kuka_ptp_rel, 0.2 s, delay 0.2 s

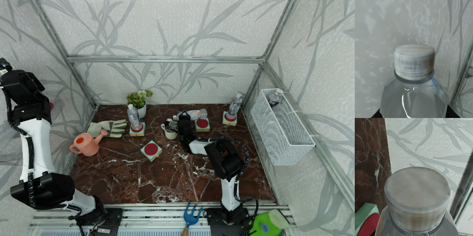R joints 31 114 62 41 34 -86, 505 -108 159, 98 -5 -17, 17 4 98, 53. L joints 24 90 106 -15 -29 1, 387 561 511, 62 79 0, 79 -62 -1, 53. Camera -114 -55 896, 63 -1 -77, 0 -100 1

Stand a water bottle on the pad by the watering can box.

R: PTP_REL {A1 -4.67, A2 -1.91, A3 1.51, A4 -3.87, A5 -6.36, A6 16.20}
R: GRIP(11.8)
L: GRIP(12.7)
